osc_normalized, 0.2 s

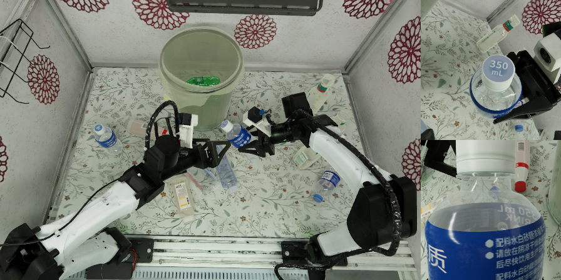R 311 -72 175, 1 86 -51, 97 -13 -20, 59. L 276 16 225, 56 -78 -29, -41 -57 71, 93. Camera -25 38 860, 44 -1 -90, 1 -100 2

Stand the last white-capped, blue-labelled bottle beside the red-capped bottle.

[0.000, 0.000, 0.000, 0.000, 0.000, 0.000, 0.09, 0.011, -0.013, 0.001, -0.004, -0.007, 0.002, -0.98]
